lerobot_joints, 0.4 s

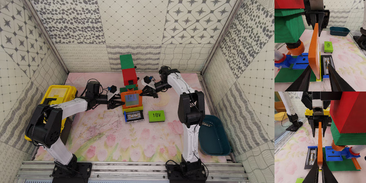R joints 12 125 108 -72 -67 -88, 385 -62 192, -18 90 -39, 98 19 -2, 8. L joints -17 99 56 5 56 34, 355 54 164, 18 -93 -32, -98 -19 0, 42. Camera -120 -50 883, 60 2 -80, 2 -100 0
{"right_j1.pos": 11.9, "right_j2.pos": 124.7, "right_j3.pos": 108.1, "right_j4.pos": -71.9, "right_j5.pos": -66.9, "right_j6.pos": -88.0, "right_grip.pos": 9, "left_j1.pos": -16.6, "left_j2.pos": 99.4, "left_j3.pos": 55.9, "left_j4.pos": 4.9, "left_j5.pos": 56.3, "left_j6.pos": 34.0, "left_grip.pos": 46}

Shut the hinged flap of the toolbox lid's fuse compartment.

{"right_j1.pos": 11.9, "right_j2.pos": 124.7, "right_j3.pos": 108.1, "right_j4.pos": -71.9, "right_j5.pos": -66.9, "right_j6.pos": -88.0, "right_grip.pos": 0, "left_j1.pos": -16.6, "left_j2.pos": 100.0, "left_j3.pos": 57.0, "left_j4.pos": 5.8, "left_j5.pos": 56.4, "left_j6.pos": 32.9, "left_grip.pos": 0}
